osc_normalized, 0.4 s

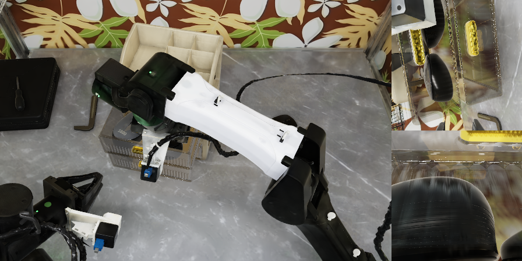R 292 64 198, 45 -5 -89, 20 98 4, 64. L 162 191 200, 78 -51 -38, -32 20 -93, 20. Camera -125 4 779, 57 0 -82, 0 -100 0

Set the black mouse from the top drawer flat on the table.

[0.007, -0.003, -0.004, 0.003, 0.014, -0.004, -0.36, 0.000, 0.000, 0.000, 0.000, 0.000, 0.000, 0.58]
